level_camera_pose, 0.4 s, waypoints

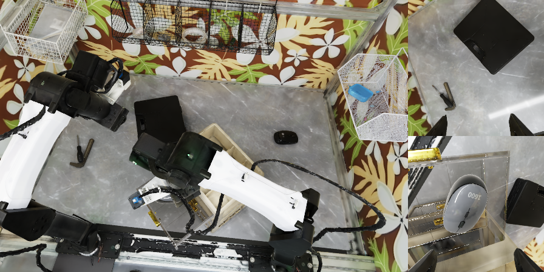R -59 619 237, -16 96 25, -52 -29 80, 77. L -241 582 419, 5 89 45, 86 18 -47, 66. Camera 887, 2 86 52, 100 -3 0
R485655309484596525448471580077 L440646355505589545586518453066

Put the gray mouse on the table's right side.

R483656308481596522444471578078
